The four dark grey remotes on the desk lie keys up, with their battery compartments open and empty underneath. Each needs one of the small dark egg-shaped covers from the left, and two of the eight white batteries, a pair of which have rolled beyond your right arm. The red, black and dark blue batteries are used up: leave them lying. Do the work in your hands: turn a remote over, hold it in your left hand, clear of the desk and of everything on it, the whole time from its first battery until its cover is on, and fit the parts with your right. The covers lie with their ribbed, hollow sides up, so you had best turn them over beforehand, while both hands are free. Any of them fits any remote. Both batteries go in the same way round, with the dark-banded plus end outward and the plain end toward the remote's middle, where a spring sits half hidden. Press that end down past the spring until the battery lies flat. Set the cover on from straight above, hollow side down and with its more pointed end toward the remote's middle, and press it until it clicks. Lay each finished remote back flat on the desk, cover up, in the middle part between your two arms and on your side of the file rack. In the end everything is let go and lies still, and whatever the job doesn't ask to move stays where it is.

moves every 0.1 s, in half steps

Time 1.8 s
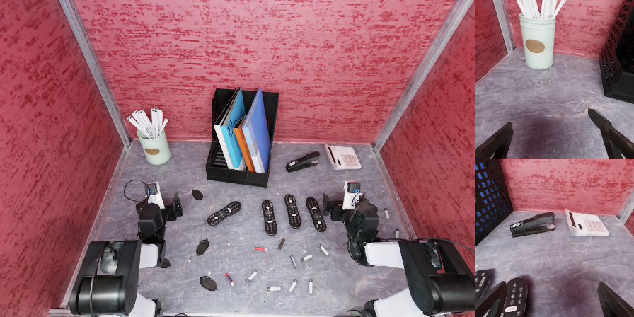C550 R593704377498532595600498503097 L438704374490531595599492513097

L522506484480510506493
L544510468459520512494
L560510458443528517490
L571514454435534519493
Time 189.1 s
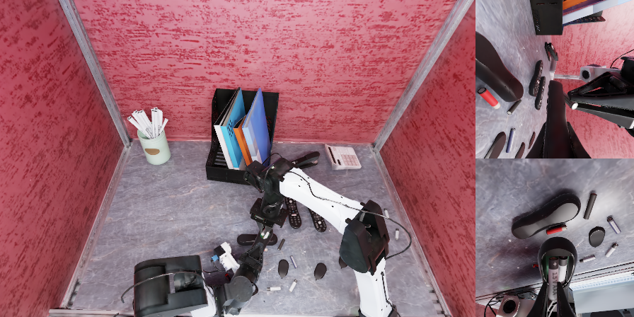C550 R524699339489597477589500455009 L522704330546513588506401512020

R497490495
R499504494
R500514492
R502516492
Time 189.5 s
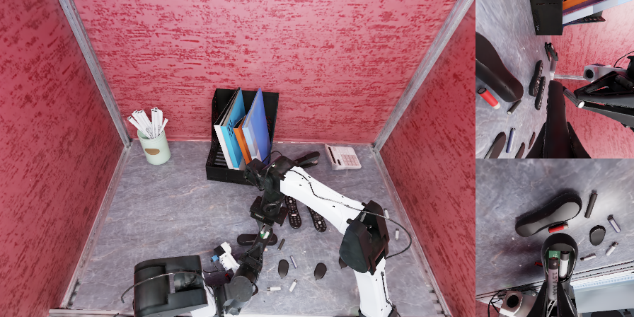C550 R524698339488597477589500455009 L522704330546513588506401512020

R501520494
R501516496
R498514498
R498512498
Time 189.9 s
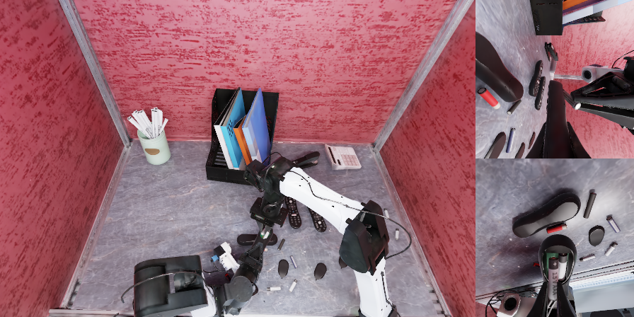C550 R524699339489597477589499455009 L522704330546513588506401512020

R498512498
R498510498
R498510498
R498508498
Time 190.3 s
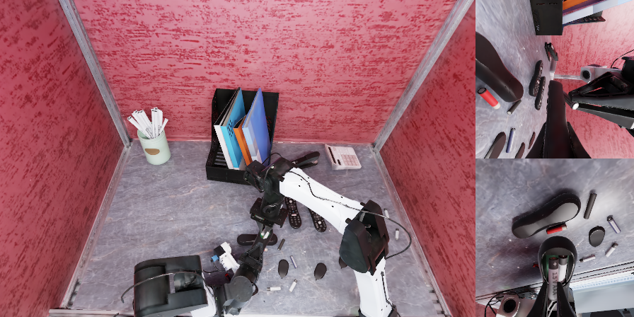C550 R524700338489597477589499455009 L522704330546513588506401512020

R498506498
hold
hold
hold
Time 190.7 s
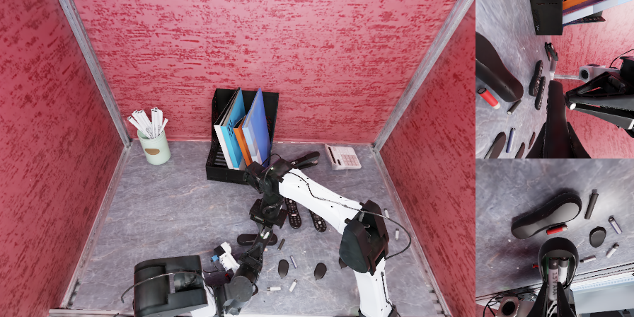C550 R524701338489597477589499455009 L522704330546513588506401512020

hold
R502498502
hold
R502496502500500500514
R503492503500500500508
R503492503500500500506
R501492504
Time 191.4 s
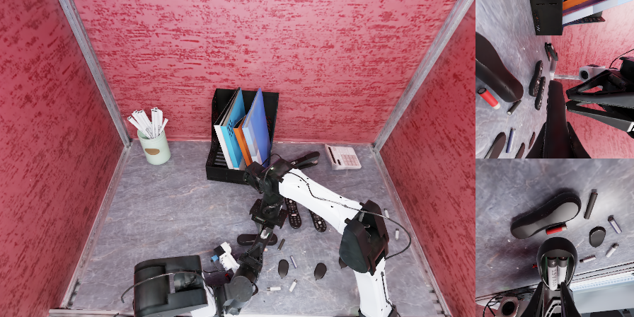C550 R524701338489597476589499455017 L522704330546513588506401512020

R502486500513502495500
R501478496528502485500
R501478496527502487500
R503476503522502492500
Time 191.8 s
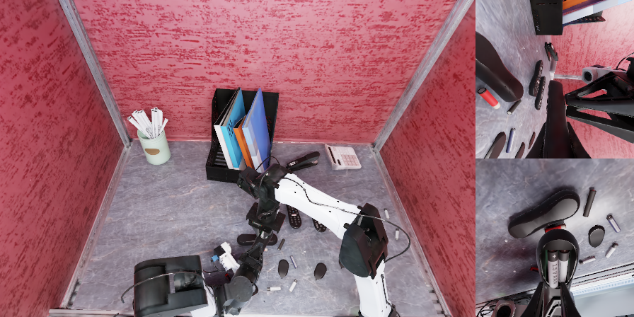C550 R522701335495598482590497456017 L522704330546513588506401512020

R509476514516504499500
R514480519513504499500
R513482517510504500500
R513480515510502500500
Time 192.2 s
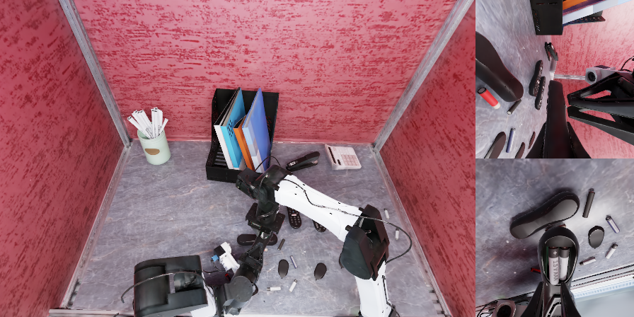C550 R523700336496599485589497455017 L522704330546513588506401512020

R510482512508502502500
R507488508
R503496503
hold
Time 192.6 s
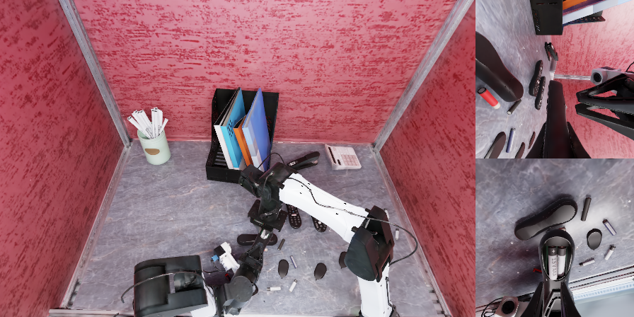C550 R524697337495599488589500455017 L522704330546513588506401512020

hold
hold
hold
R500506502500498500489
R502510502498498500489
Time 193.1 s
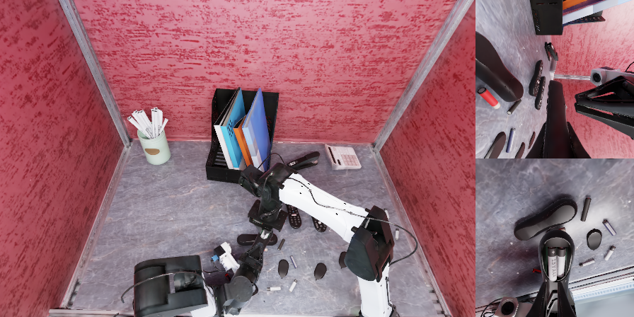C550 R524698337495599488589499455010 L522704330546513588506401512020

R502514502
R500516500
R498520500
R497522497
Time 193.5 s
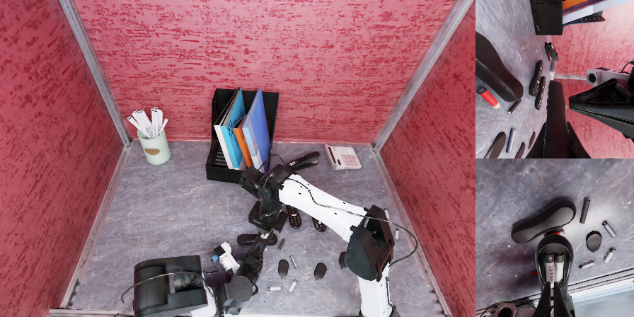C550 R524700337495599488589499454003 L522704330546513588506401512020

R491540494 L500482500
R488554491 L500470500
R486558491 L500460502
R485554495 L501444504504496491490
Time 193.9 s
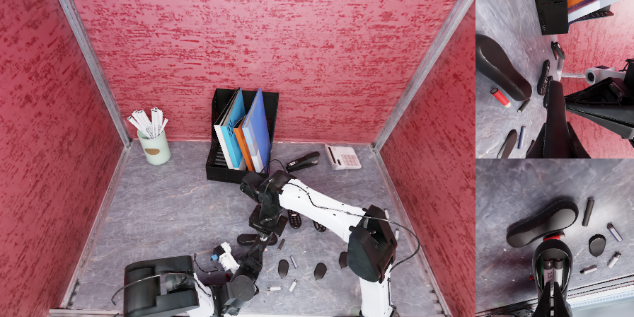C550 R524705336494599488589500454003 L521706329546521586516402515020

R486546497 L503440505506496483490
R490538498 L507434508507494475490
R494534499 L510430508508494471490
R496532499 L512428509511494470490
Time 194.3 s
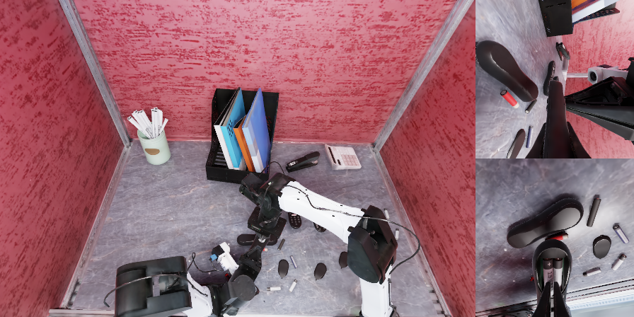C550 R523706336493599488589501455003 L520707328545524586521404516020

R498532500502502502500 L512428509511494468490
R498532498506502509500 L512428511511494468490
R500528498509502514500 L512426511511494468490
R496520499511502517500 L512428511511494468490
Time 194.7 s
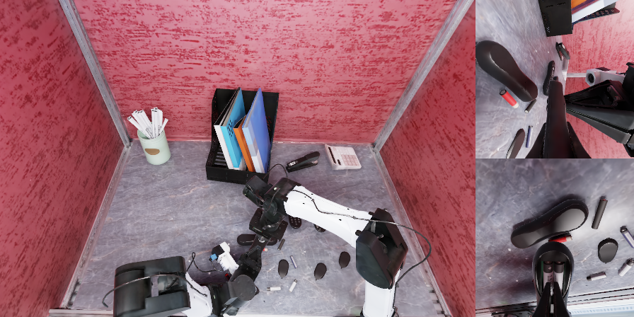C550 R523707336485599494588510454003 L520707328546524586520403516020

R496522499508502518500 L512432509511494470490
R497530497504502517500 L512440509508494471490
R497534495500502510500 L513444507508496471490
R499538494493502503500 L513446507508498473490
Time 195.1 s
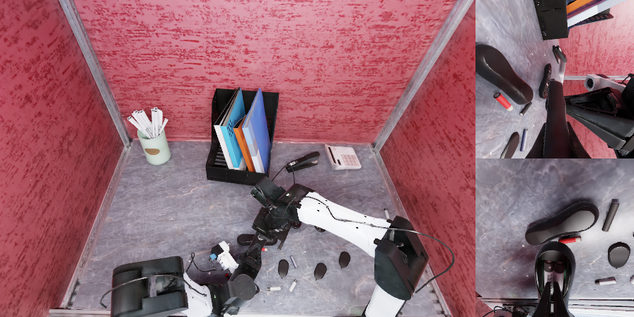C550 R523705337475597502586524455003 L520705329544522587519403515020

R502532492491500496500 L513460505506500473490
R508528490487500493500 L518470502505502475490
R511522488488500491500 L518476500505504475490
R511522488488500489500 L519484498505506477490
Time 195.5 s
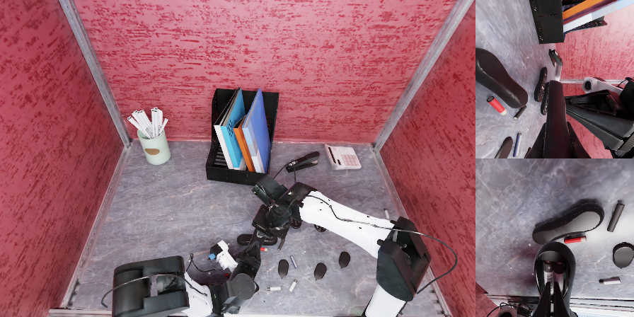C550 R522702338471596504585527455003 L519703330541518589514402513020

R513524486486498489500 L521496496502508482490
R513522486486498489500 L520504494501508486490
R513520486486498489500 L518512492500510490490
R511524486486498489500 L518516492499510494490
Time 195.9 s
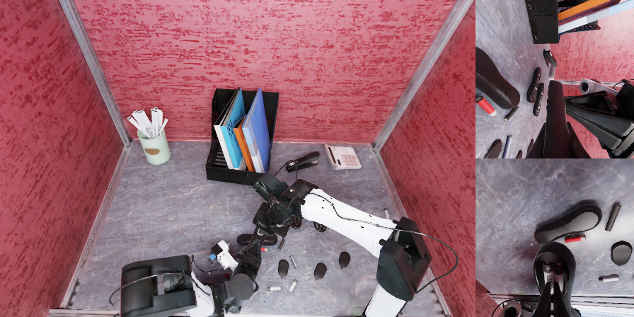C550 R522701339471596504584527454003 L520701331541514590508401512020

R510528484486496489500 L517520489498512498490
R510532484486496489500 L515524489498512502490
R508534481486496489500 L515526489497512503490
R508536481486496489500 L515528489497512503490
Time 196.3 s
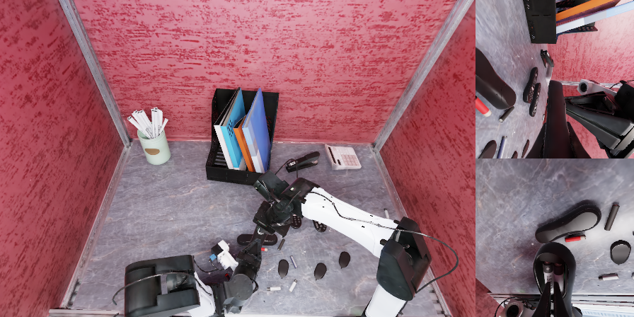C550 R523699339471596504584527453003 L520700331541511591504401510020

R508536481486496489500 L515528489497512505490
R508536481486496489500 L513526488497512505490
R508536483488496489500 L509526488496512507490
R505534485488496491500 L506524489496510509490
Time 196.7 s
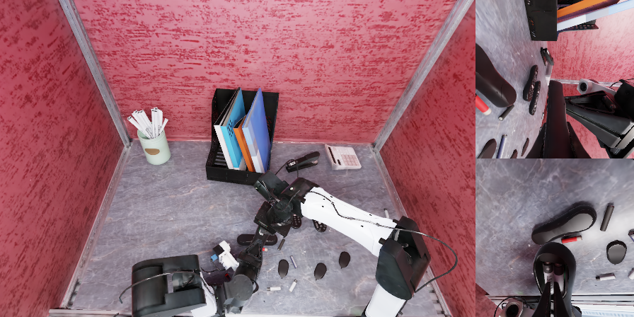C550 R524701339474597502585524452003 L521702331543511590503401511020

R501530486489496494500 L504520491496508507490
R499524487491496496500 L500514492497506505490
R497522487493496496500 L497512493497504505490
R494522489492496498500 L495512497499502506490
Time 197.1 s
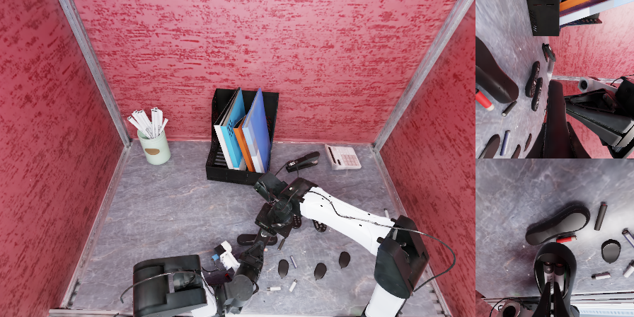C550 R525702338476597500585521452003 L523702330546512588504401511020

R494520491494496499500 L494510499
R494520491494496499500 L489512502499496506490
R496516491496496499500 L491510502499496506490
R497512493 L491506502
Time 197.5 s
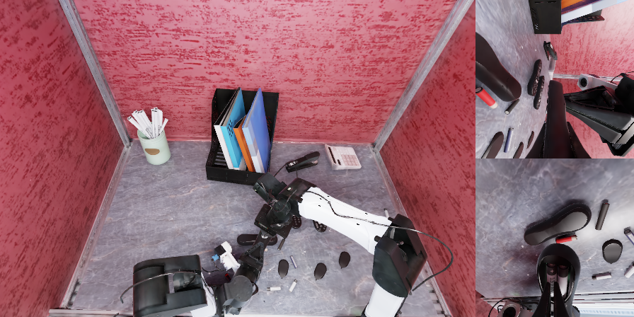C550 R525703338476597499585521452003 L522703330547513587506401512020

R497510493 L493504503
R497508493 L493502503
R499504494 L495500503
R499502496 L495496503
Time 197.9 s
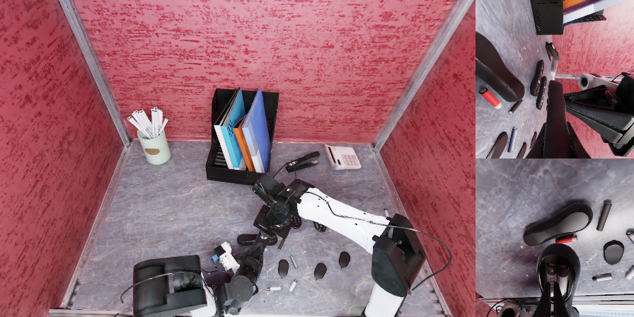C550 R524704338476597499585521452003 L522704330546514587508401512020

L498496502
L498496502
L500494502
L500494502
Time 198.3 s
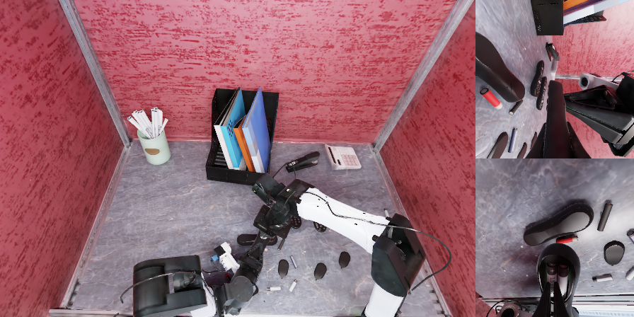C550 R524704338476597499586521453003 L522704330546514588508401512020

L500494502
L500494502
R502490498 L500496502
R504480499 L500498502
R505452503492498488500
R507426506489496477500
R507426506484496470500 L500506502
R515436499484496468500 L502520500498502508490
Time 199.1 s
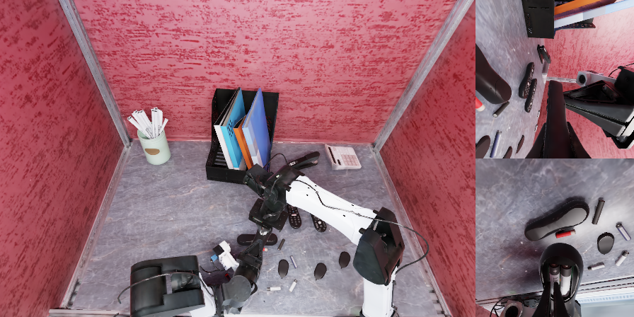C550 R522698339487599491589507454002 L521699330544508590498400509020

R547450463493500474500 L475536531495492515490
R569456433503502484500 L445542564494480519490
R575494428512506492514 L418544589492468519490
R568528429511508494514 L390536605494452517490
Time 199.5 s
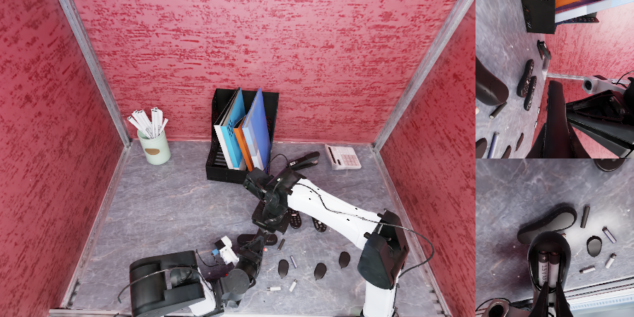C550 R528698336494600498589505455011 L520700336545509589499401511020

R567570418497508487526 L364536612494438517490
R538596437498508491518 L379532587495446515490
R505574497515512507527 L426538541492470517490
R484550527525514516518 L448538526491480514490
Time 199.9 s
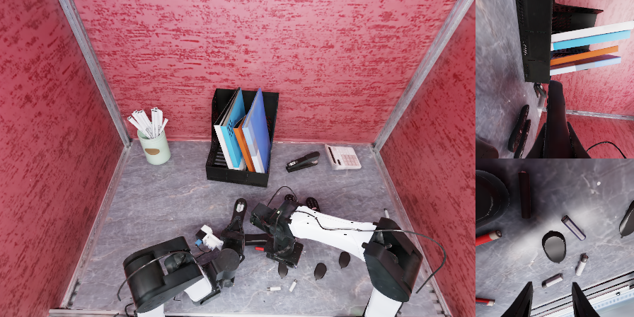C550 R539718320508599487589487457046 L504699350520508598495400509020

R473524539529512518509 L459540518490486516490
R473512539527510518500 L466542513490488516490
R478500536523510515500 L476542505488492516490
R482492535520510512500 L481544502488494518490
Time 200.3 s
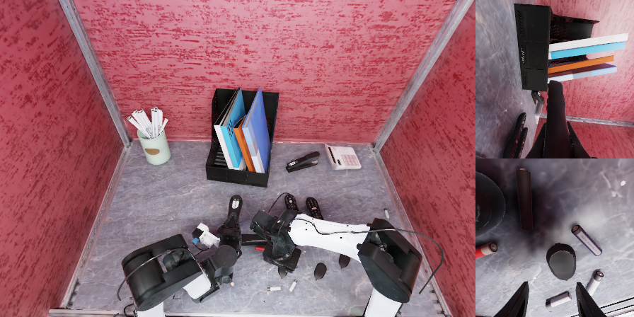C550 R538724320505600492589492455050 L501698352516507598494400508020

R484482535518510512500 L482546500488496518490
R487478532516508510500 L482546500488496518490
R490476529514508509500 L482546500488496518490
R492474527515508507500 L484546499488496518490
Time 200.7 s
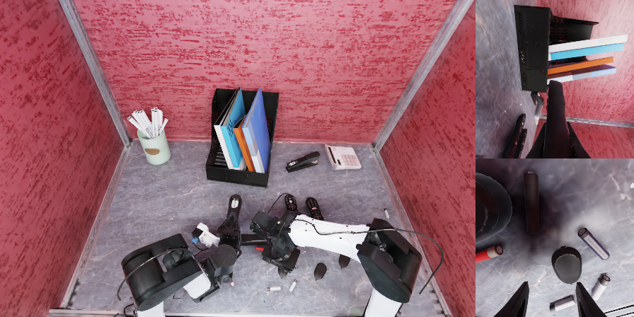C550 R537725321503600494589494455050 L501698353515507599494400508020

R492474527513508507500 L486546497488496518490
R492474527513508507500 L489542496488498516490
R491474525513508507500 L489532496491498512490
R490474520510506508500 L491520496494498509490
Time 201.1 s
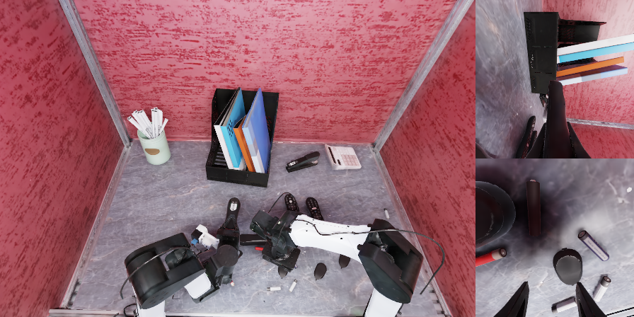C550 R537724322503600497588496453050 L500703352514512598500401512020

R490478516509504508500 L494510499
R494486511505502505500 L496504499
R496494507
R499500504
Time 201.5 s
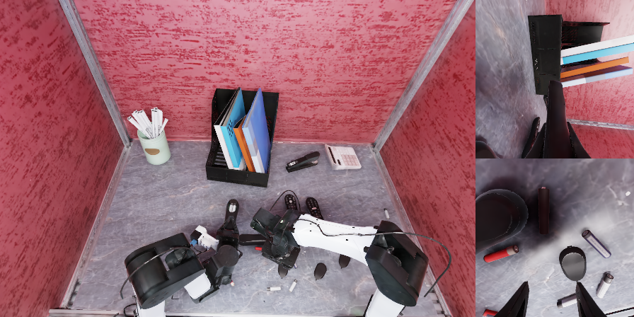C550 R536722324500600500588500452050 L499704352513514598502401514020

L500496500
L502496500
L502496500
L502496500
hold
L502496500
hold
R513500495498484500500 L528496482500512498490
R527498489498470500500 L553496460500522498490
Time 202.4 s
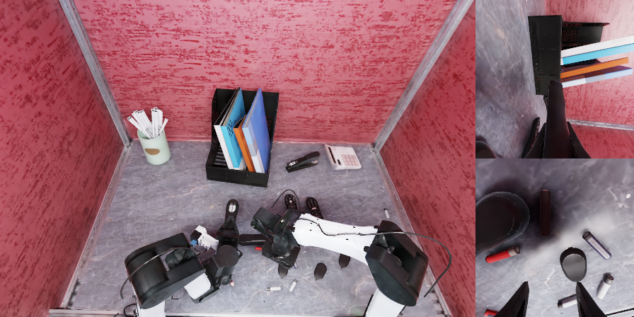C550 R536721324500600500588501453050 L500704352514514598503401514020

R536498483498460498500 L566496449500526498490
R541500478498458498500 L567496443500528498490
R533502478498462498500 L548496459500520498490
R528506482497470497500 L533496470500514498490
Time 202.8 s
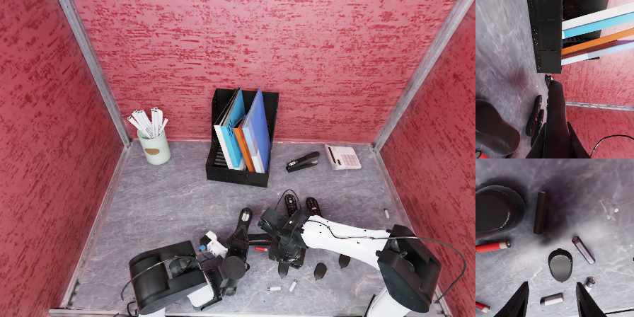C550 R541720323499600501595501468050 L509704344527514595504401513020

R519506488497478497500 L520496484500508498490
R513506488497486497500 L512496490500506498490
R511506488497490497500 L508496493
R511506488497494497500 L507496495
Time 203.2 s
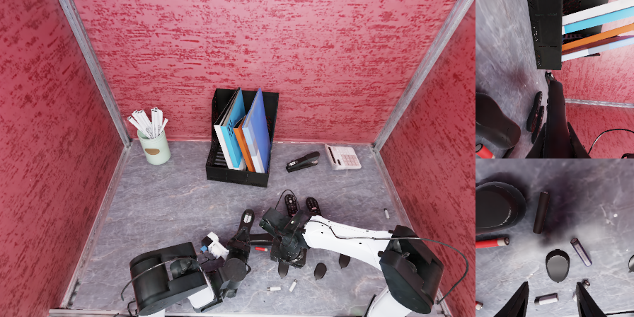C550 R541720323499600501596501474050 L510704343528514595504401513020

R511506488497494497500 L507496495
R511506488 L507496495
R508506490 L507496495
R506504491 L507496495
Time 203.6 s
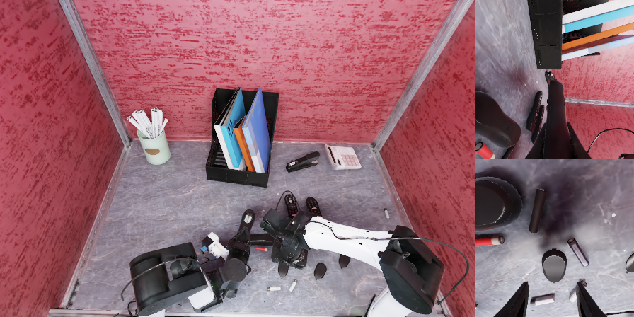C550 R542721322500600500597500475050 L511704343529514595504401513020

R503502495 L505496497
R501500496 L502496498
hold
hold
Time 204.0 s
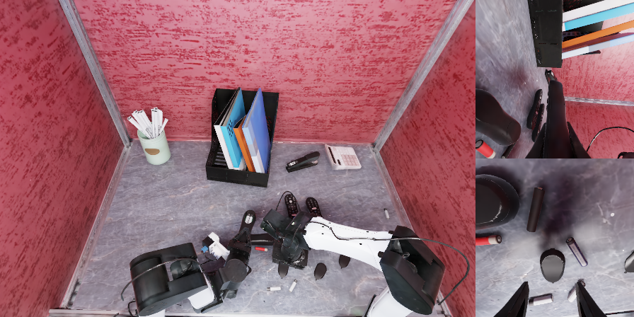C550 R543721322500600500597500476050 L511704342530514594504401513020

hold
hold
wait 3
R498526500
R498554500
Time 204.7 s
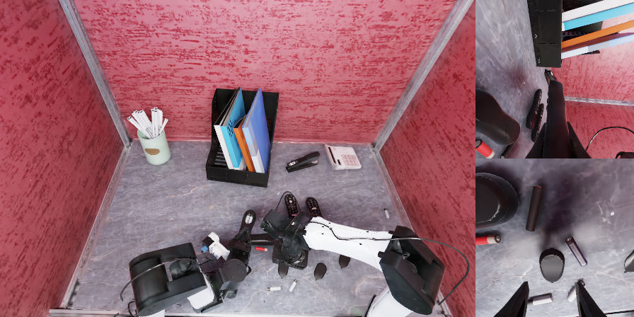C550 R543722321500600499597500476050 L511704342530514594504401513020

R498560500
R497556503
R492536509
R490524508
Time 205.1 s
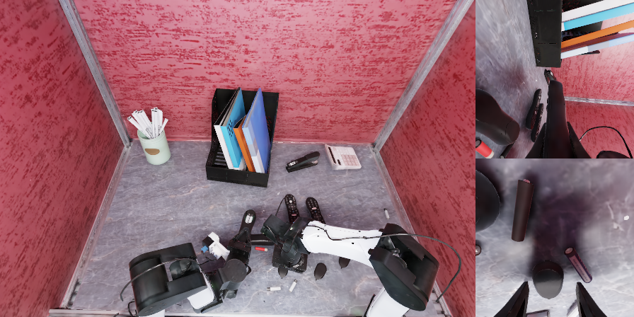C550 R543728321500600499597500476050 L511704342530513594504401513020

R493518505502500502491
R498518502500500500491
R500518502500500498495
R500516500
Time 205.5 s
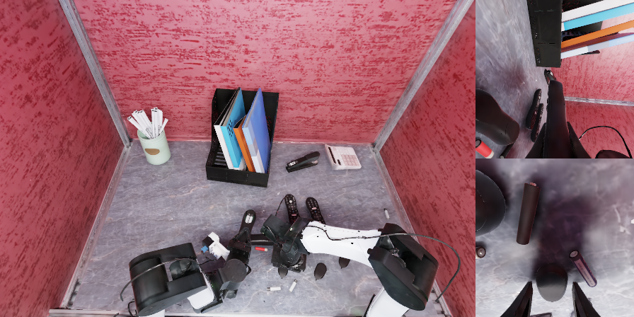C550 R543729322499600500597501476042 L511704342530513594504401513020

R502514500
R502508500
R500504502500500500460
R500500502500500500460
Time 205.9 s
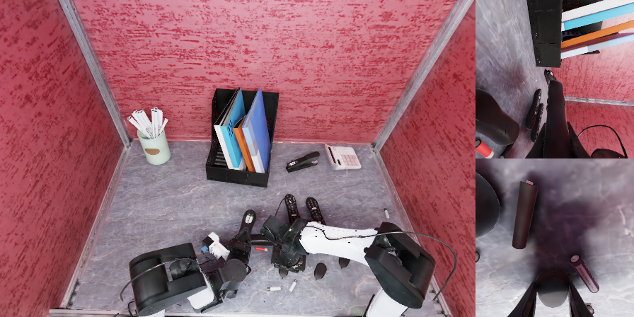C550 R543730322500600500597500476033 L511704342530513594504401513020

R500500500500500500468
R500500500500500500467
R500500500500500500468
R500490500
R500478500
R500460500
R502444500
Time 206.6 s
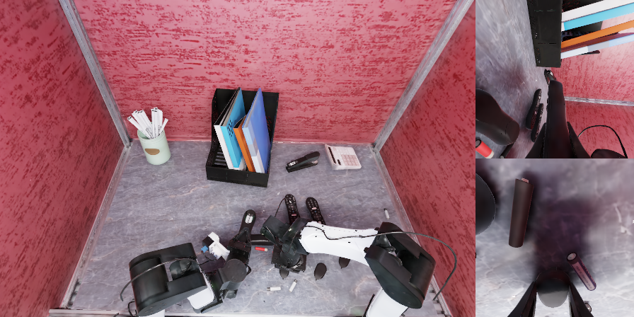C550 R543729321501600498597499476033 L511704342530513594504401513020

R492398510497506503490
R486360519492512507490
R478336526488518510490 L523500476500510500490
R487334524482522506490 L545500452500520500490
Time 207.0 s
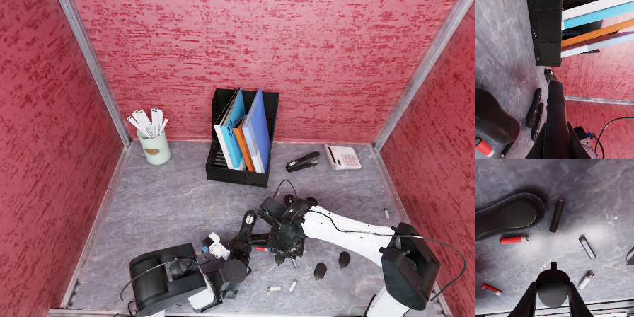C550 R537710328495600499596505472033 L513704341532513594504401513020

R489354522475524503490 L556500438500526500490
R484378525467524499490 L552500438500524500490
R468438546464524496490 L536500457500518500490
R454482562464524496490 L525500469500512500490
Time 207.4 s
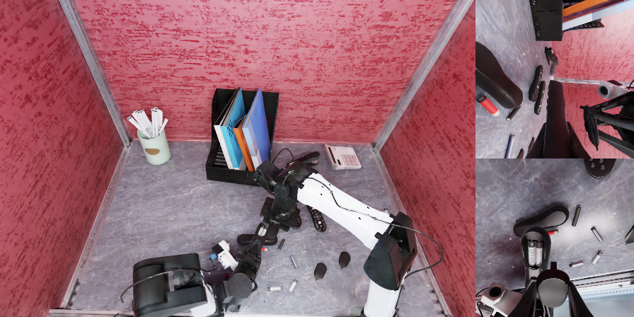C550 R529692339490599492592506461033 L521704331544514589506401512020

R472510535470518496490 L512500484
R493516503478512495490 L508500491
R513502476486506497490 L503500497
R510494480492504498490
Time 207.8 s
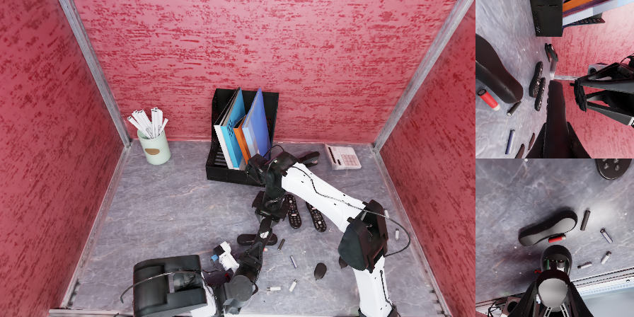C550 R526697344493598483590499457033 L522704330545514588506401512020

R508492483494504501490
R504486489
R504486489
R504484491
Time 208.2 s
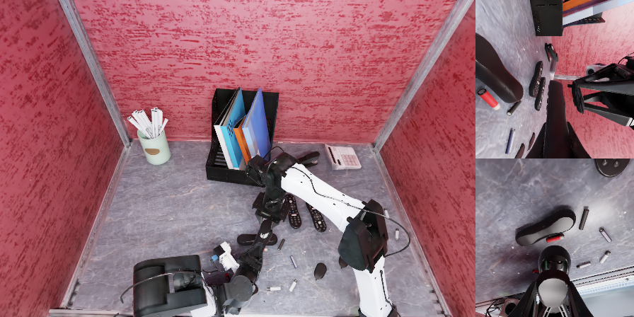C550 R527698343493598482590499456033 L522704330546514588506401512020

R506484491
R504484491
R506484491
R506486493
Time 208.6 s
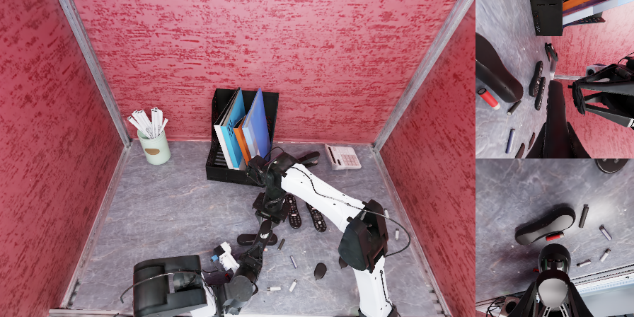C550 R527697342492598481590498456033 L522704330546514588506401512020

R505486495
R504490499
R504496501
hold
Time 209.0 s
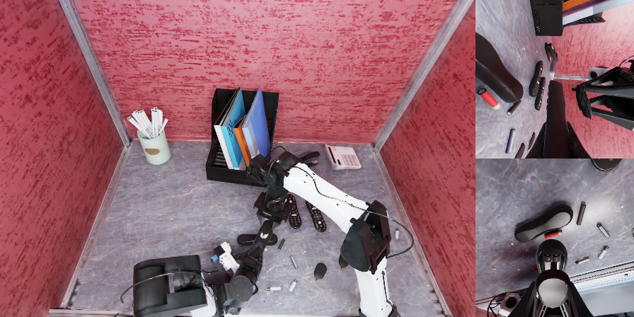C550 R527696342492598481589499455033 L522704330546514588506401512020

hold
hold
R498510502502498500490
R496518499500496500490
R496524501
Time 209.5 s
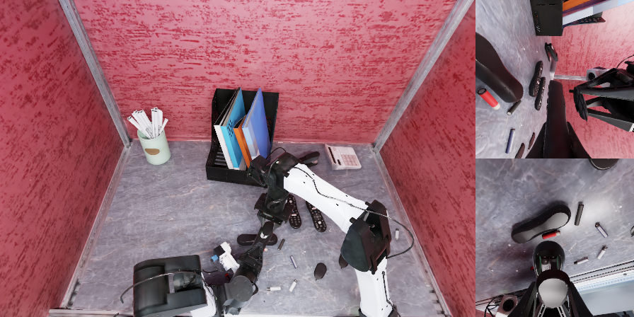C550 R528697341493598480589497455033 L522704330546514588506401512020

R491522504502494500490
R489522506503494503490
R489522506503494503490
R489524504503494503490
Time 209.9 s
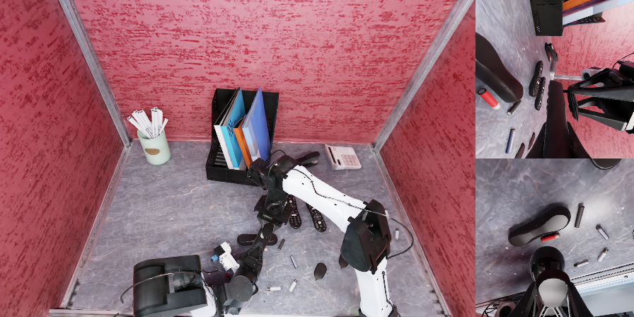C550 R528699341493598480589497455033 L522704330546514588506401512020

R489520504503494503490
R489514506503494503490
R488512508506496501490
R490510510506496501540
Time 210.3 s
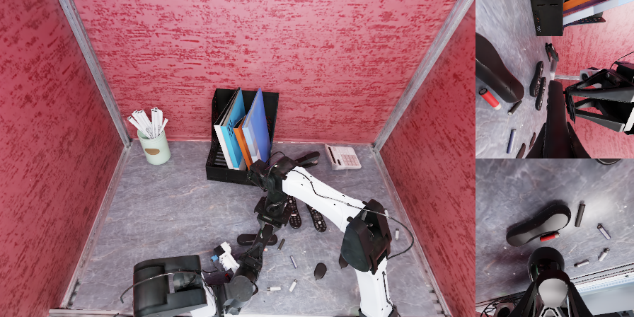C550 R528701340493597478589497455036 L522704330546514588507401512020

R490510510506496501540
R490510510506496501540
R492510507506496501512
R495508505504496499507
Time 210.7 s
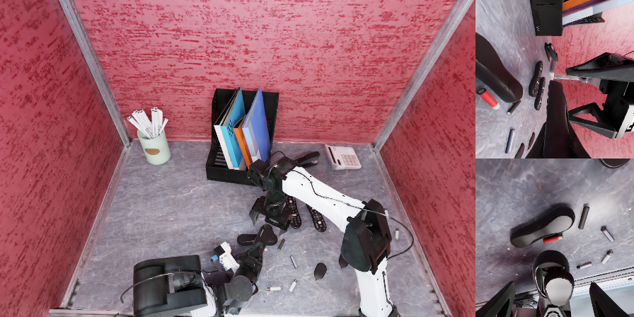C550 R527701341491598480589498455080 L522704330546513588506401512020

R497506503
R498502502
hold
hold
